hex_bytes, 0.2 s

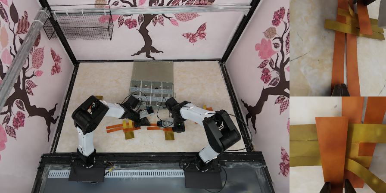R 174 965 375, 5 100 -2, 0 2 100, 16. L 4 979 410, 74 66 -16, 5 -29 -96, 0. Camera 995, -2 85 53, 100 2 0

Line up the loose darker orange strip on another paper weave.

8008008007F680C7FEE23800800800800800800FFF
